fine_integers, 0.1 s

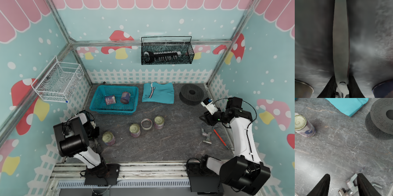R 266 -317 208, 51 36 -78, 57 -82 0, 41. L 193 397 14, -17 -6 -98, 30 -96 1, 21. Camera -118 42 881, 62 -1 -79, -1 -100 1
26611,-31681,20801,-26626,-8389,-9236,4082,19331,39727,1391,30630,4618,-2700,2119

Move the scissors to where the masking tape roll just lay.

26609,-31683,20788,-26628,-8363,-9228,4156,19391,39744,1752,30639,4584,-2681,0
